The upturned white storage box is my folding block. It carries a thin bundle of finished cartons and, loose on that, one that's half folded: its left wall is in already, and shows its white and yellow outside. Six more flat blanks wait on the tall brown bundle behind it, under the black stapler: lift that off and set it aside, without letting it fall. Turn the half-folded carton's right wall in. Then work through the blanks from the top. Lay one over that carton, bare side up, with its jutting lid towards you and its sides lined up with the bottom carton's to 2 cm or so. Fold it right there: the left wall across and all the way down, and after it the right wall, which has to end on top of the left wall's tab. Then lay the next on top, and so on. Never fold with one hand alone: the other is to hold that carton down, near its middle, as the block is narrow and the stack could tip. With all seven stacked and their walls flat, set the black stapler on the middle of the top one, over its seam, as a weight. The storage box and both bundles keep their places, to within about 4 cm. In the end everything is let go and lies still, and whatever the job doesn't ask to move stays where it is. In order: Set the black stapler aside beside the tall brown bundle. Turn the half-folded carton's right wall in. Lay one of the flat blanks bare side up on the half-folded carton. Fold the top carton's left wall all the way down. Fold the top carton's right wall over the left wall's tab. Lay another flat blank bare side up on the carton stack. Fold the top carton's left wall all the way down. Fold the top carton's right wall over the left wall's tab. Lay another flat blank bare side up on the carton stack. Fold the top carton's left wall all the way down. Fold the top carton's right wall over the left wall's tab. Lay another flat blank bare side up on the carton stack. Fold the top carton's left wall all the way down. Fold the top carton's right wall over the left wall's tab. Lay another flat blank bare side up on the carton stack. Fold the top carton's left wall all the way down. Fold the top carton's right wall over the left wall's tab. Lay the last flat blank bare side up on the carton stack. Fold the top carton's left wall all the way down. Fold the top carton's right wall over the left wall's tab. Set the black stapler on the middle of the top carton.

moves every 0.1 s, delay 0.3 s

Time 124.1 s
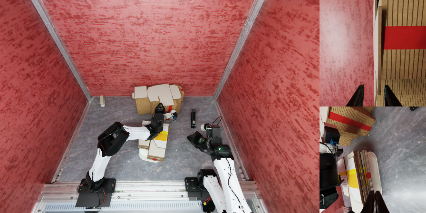C550 R544680346454567558566570472000 L502676405506502600497600498027

L501501500500501501473
L501500499500501501491
hold
hold
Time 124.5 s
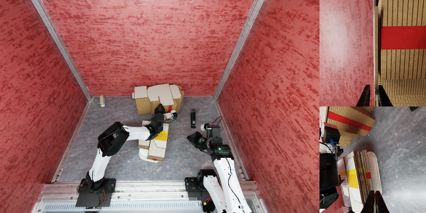C550 R544680346454567558566570472000 L502676405506502600497600498006

hold
L500496499502500502498
L500491499504499504498
L499474497505500502498
L498460494505501500498
